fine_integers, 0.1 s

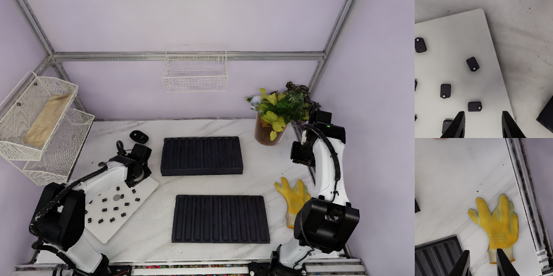R 331 -410 212, 27 -9 -96, -30 -95 0, 28. L 362 229 62, 40 21 -90, 60 -79 8, 35. Camera -121 -55 905, 63 -2 -77, -2 -100 0
33070,-40975,21246,30263,-4689,4457,2762,36195,22944,6179,-28292,-9831,-6965,3469

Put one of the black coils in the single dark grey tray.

33060,-40958,21231,30251,-4704,4479,2669,36313,23308,6013,-27869,-10002,-7197,3400
